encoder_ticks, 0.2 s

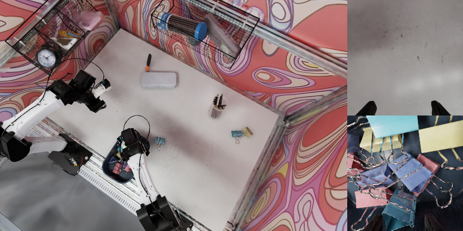R joints 59 98 71 -58 -11 -18, 139 -12 76, -12 16 -98, 96 -21 -15, 44. L joints -3 75 61 -61 3 12, 265 279 137, 27 -8 -96, -26 -97 1, 56. Camera 156 -215 1037, 26 16 -95, 53 -85 0
2719,3168,2853,1385,1923,1843,44,2009,2896,2746,1349,2081,2184,56

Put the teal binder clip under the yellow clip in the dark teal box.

2720,3158,2854,1384,1926,1846,44,2009,2896,2746,1349,2081,2184,57
